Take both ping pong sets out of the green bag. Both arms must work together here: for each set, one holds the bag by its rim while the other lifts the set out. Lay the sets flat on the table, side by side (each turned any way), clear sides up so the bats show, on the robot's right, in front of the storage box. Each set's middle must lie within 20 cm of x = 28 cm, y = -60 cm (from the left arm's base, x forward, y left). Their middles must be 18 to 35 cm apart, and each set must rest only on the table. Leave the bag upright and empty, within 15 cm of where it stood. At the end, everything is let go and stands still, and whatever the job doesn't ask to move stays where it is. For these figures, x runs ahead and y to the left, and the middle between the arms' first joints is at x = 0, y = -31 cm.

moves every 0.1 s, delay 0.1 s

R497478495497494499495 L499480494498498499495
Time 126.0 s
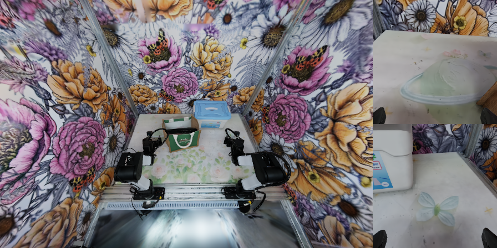C549 R596696381524528593597493477095 L434697381493528596600497508095

R493457490494489498495 L497460488495495499495
R485436488492483496491 L497439484494492498491
R480432488490480495493 L498432484492490498494
R471454484482477494490 L502449481485488496490
R466475479475476493494 L503467476477486496493
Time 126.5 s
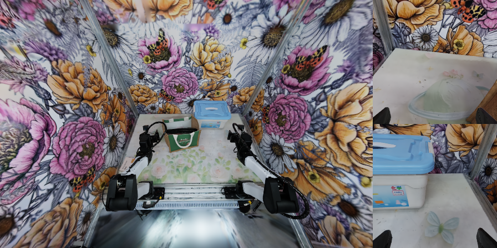C549 R593671379511525596599491491083 L434672379488524596599495513083

R461485477474476493491 L507474473474484495488
R457483477476476493494 L509470471474481496491
R451481477479475493491 L515472470475479496486
R449480477480475493494 L518477471475477497490
R452488480481477493491 L521495473475476498485
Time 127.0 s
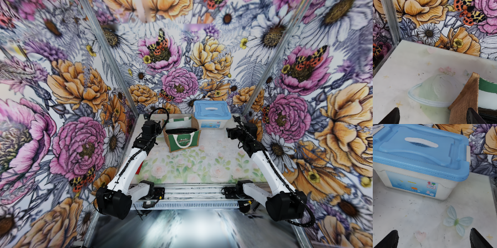C549 R578656374487545588596485522070 L444650374480544587596492527064

R455494481483479494494 L521506473476476500489
R463499483485482494500 L515510474480478501494
R464498484487484495494 L515512477485480502491
R463494487489484495494 L517511479488482502491
R462492488490484496500 L520510483491484502494
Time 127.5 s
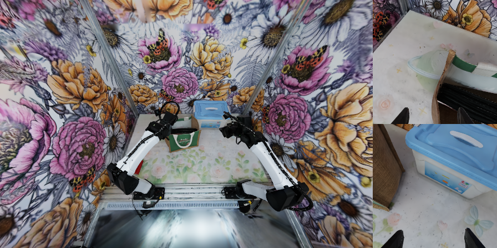C549 R562651370471561574587485547059 L460650370468565569590497544046

R460493488490484496493 L510506487494487502500
R458495488490483496493 L496502488497490503500
R460497488490484496500 L487496489500492504500
R459499489490484496494 L487493492501495504500
R458501489490484496494 L489492495502496504500
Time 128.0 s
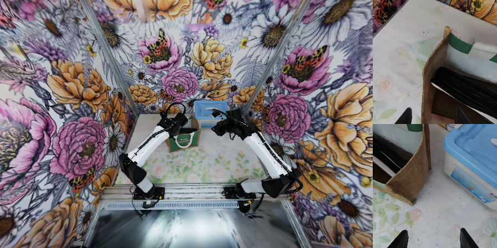C549 R546648368460570559575488565050 L467654368462570560585501553043

R458501489491484496500 L490492496502497504500
R458504490491484497492 L492492497502498503500
R458506490491484497493 L494493498
R459506491491485497500 L497495499
R469505491493488497500 L499496499
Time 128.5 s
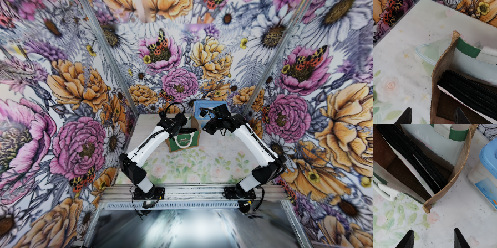C549 R529649367454577544561492579039 L464652367458568560583503555043

R475505491494490498493 L500497499
R479505491495491498493 L500498499
R479504493495491498495
R480505494496492499500
R483505494496493499500
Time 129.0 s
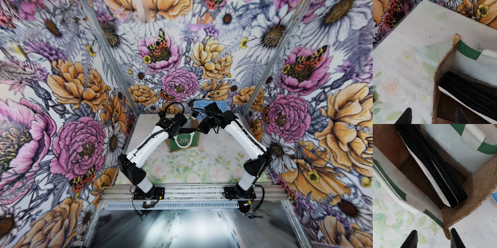C549 R519651366452581534553496585032 L464651367458567561583502555043

R486504493496494499500 L501502501
R487501494497494499500 L501502501
R487502494497494499500 L501502501
R488503494497494499500 L501502501
R488504494497494499500 L501502501
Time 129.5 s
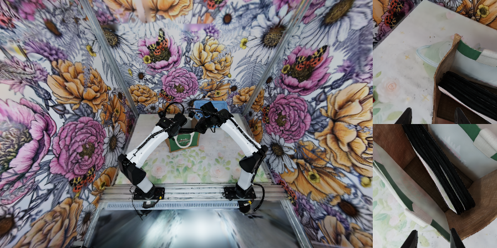C549 R515652366451582530549498587032 L464651367458567561583502555043

R491503494498495499500 L501502500
R493501494498496500500 L501502500
R495500494498497500500 L501502500
R496499494499497500500 L501502500
R496500495499497500500
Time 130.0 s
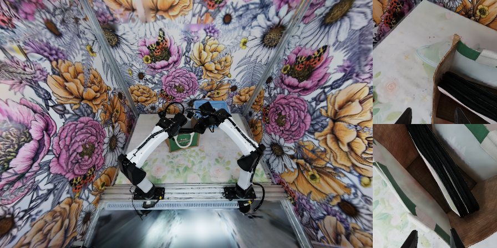C549 R513653366451583528547499588032 L464651367458567561583502555043

R496500495499497500500 L501502500
R496500495
R497500497
R499501498
hold
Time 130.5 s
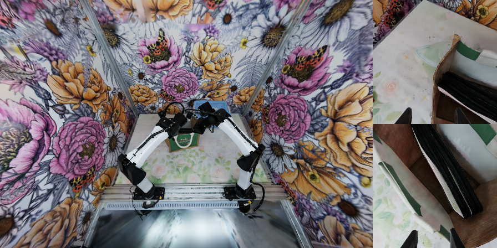C549 R512653365450583526545499589032 L464651367458567561583502555043

hold
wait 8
L499510502
L499517503
L498520504
L499512505
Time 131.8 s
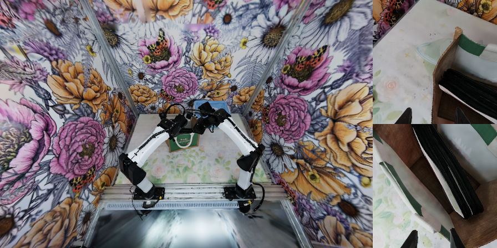C549 R512653365450583525545499589032 L464656367457568559583505555043

L499505506503500498500
L497501505504499497500
L496500504503499498500
L495501503503499498500
L495500502503500498500
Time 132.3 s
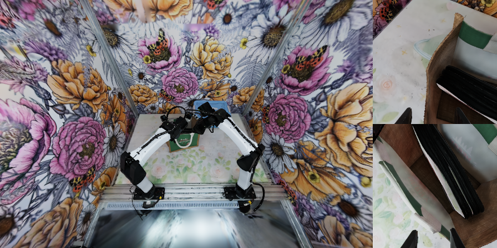C549 R512654365450583525545500589032 L465662368457569559583505555043

L494501502503500498500
L495498501503500498500
L495498500501500499479
L495497500500500500479
L495497499500500500488
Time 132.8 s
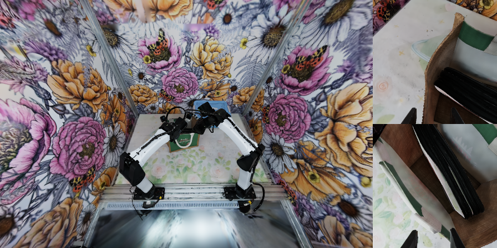C549 R512654365450583525545500589032 L464663369458568560583503555028

L499497501
L499497501
L499497501
L500497501502500499478
L499497500502500499478
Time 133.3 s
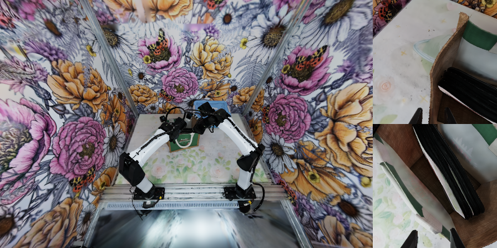C549 R512654365450583525545499589032 L463663368457568559583504555017

L502497502502500498489
L498498500501498500494
L498498500501498500494
L498498500501498500494
L498498500
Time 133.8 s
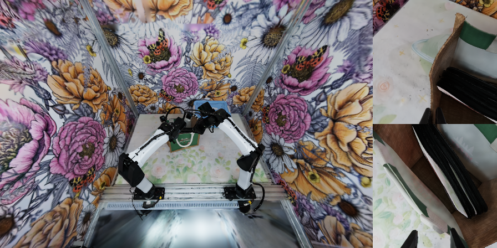C549 R512654365450583525545499589032 L464663369459569560584503554007

L498498500
L498498500
L498498500
L498498500
L498498500
L498498500
L499498501
L499498501
L499498501
L499498501
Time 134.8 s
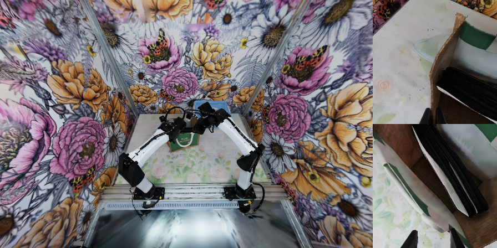C549 R512654365450583525545499589032 L464663368459569560583502555007

L499498501
L499498501
L499498501
L499498501
L499498501
L499498501
L499498501
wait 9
L500497501501501501494
L500496501501502501494
L501496502501505501494
L502496503501507501494
L504497503501510500494
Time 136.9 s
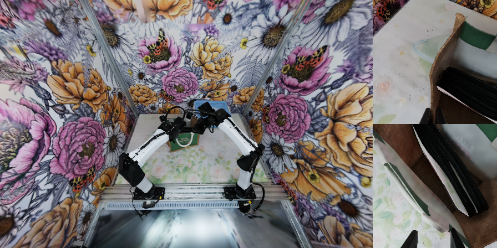C549 R512654365450583525545499589032 L464663369459568560584503554007

L506498502500513500494
L508498502500515499494
L511499501499518499494
L514500501499520499494
L518501501498522498494
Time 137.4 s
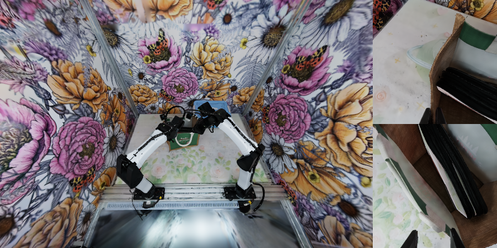C549 R512654365450583525545499589032 L463662372463567565588503547007

L521501501498524498494
L524502501497525498494
L524504499497522497494
L525504498497521497494
L527505498496522497494
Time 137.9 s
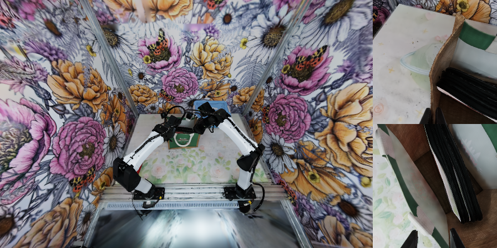C549 R512654365450583525545499589032 L463661375471565570594504535007

L526506496496520496494
L527507495496521496494
L528508494496521496494
L528509494495521496494
L528511494495520496494
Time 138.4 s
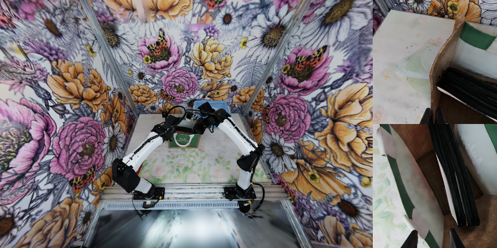C549 R512654365450583525545499589032 L465660376476564573596505527006

L527511493495518495494
L526512491495517495494
L525512490494516495494
L525512490494516495494
L525512490494515495494
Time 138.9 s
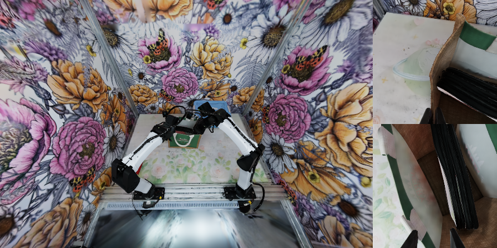C549 R512654365450583525545499589032 L465660377478564574597505524006

L525512490494515496494
L524511490494514496494
L523511491494513496494
L521511493494511496494
L517510495495509496494
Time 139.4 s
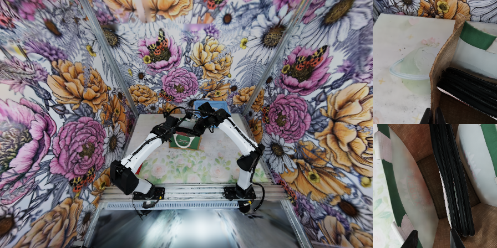C549 R512654365450583525545499589032 L467660376483565575598505518006

L513508496496506496494
L508506498497503496494
L505502499498501497495
hold
L497498503501497499495
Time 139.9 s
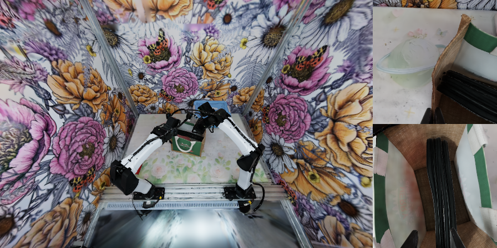C549 R512654365450583525545499589032 L472663374492569572600502509005

L496498503501497499495
L497498503501497499495
L497498503501497499495
L497498503501497499495
L497498503
L498498503
L498498502
L498498502
L498498502
L498498502
R492506505 L499498502
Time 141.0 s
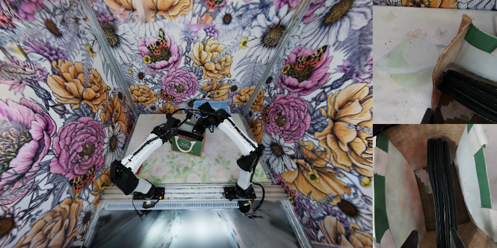C549 R512654365450583525545499589032 L472663374492569572600502509005

R484513509500501500500 L499498502
R478520513 L499498502
R472528515499502500500 L500498502
R473536516498502499500 L500498502
R476540515497502499500 L499498501
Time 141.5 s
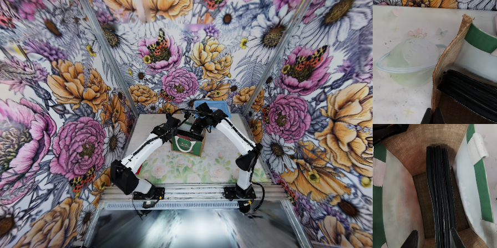C549 R508656367449582527545498589032 L472663374492569572600502510005

R483538511498502499500 L500498501
R487534509 L500498501
R489529507 L500498501
R490518506 L500498501
R491513505 L500498501
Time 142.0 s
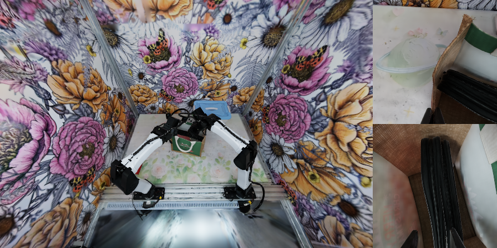C549 R505667369452583526547499588032 L472663374492569571599502510005

R492513503 L500498501
R493515501 L500498501
R494514500 L500498501
R494511500 L499498501
R494510500 L499498501
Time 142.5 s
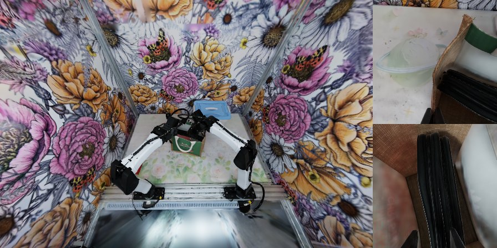C549 R504672370452583526547499588032 L472663374492569571599502510005

R495507500 L500498501
R495503500 L500498501
R495500500 L500498501
R495499499 L500499501
R496499498 L500499501
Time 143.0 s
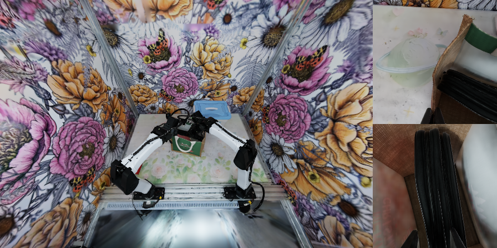C549 R504674371452583527547499588032 L472663374492569572599501510005

R497500498 L500499501
R498500499
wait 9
R500506500
R500512500
R500517499
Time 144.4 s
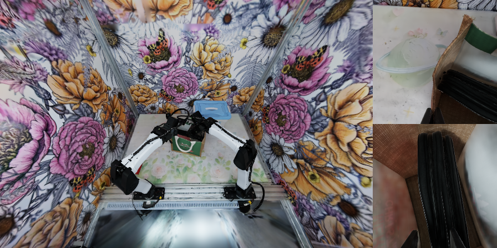C549 R503675370451583527547499588032 L472663374492569572599501510005

R500516499
R499510500
R499509499
R499510499
R499510498
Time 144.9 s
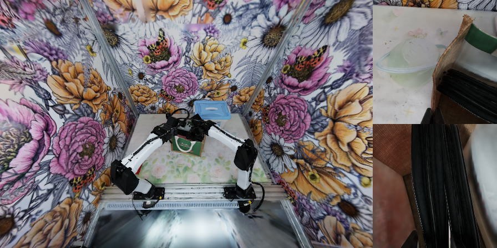C549 R503681370451583526547499588032 L472663374492569572599501510005

R499510499
R500511499
R501509499
R502509500
R502509501
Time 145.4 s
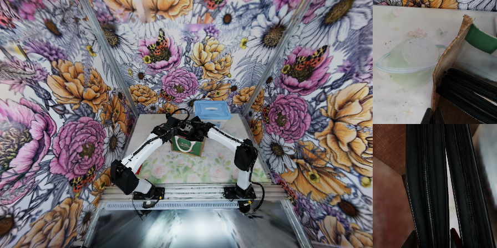C549 R502685369451583527547499588032 L472663374492569572599501510005

R502510502
R503511502
R503510502
R503509501
R503507501
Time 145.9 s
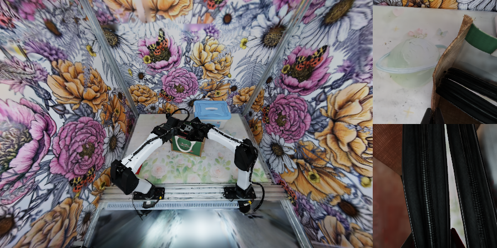C549 R502687370450582527546499589031 L472663374492569572599501510005

R503506501
R504506501
R504506501
R503506500499500499469
R502505499499500499469
R502505497497500499482
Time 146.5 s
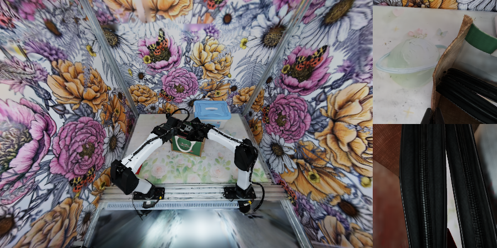C549 R502687370450582528547498588018 L472663374492569572599501510005

R502504497497500499485
R502504497497500499486
R502504497497500499486
R502504497
R502504497
R502504497
R501504497
R501504497
R501503497
R500503498
R500503498
R501489498500500500490 L500498500501500501496
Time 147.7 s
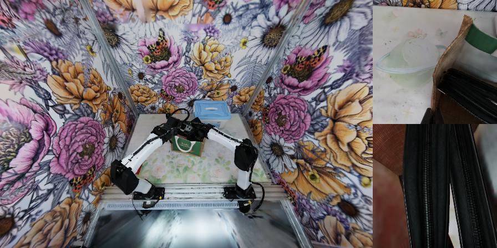C549 R502687370450582528547498589015 L472663374492569572599501510005

R501476498501500502490 L501497499
R502464498502500503490 L503494498501500503496
R503453499503500505490 L503492498501499504496
R504444500505500507490 L504489498502498505496
R505436502508500509490 L503487498502497506496
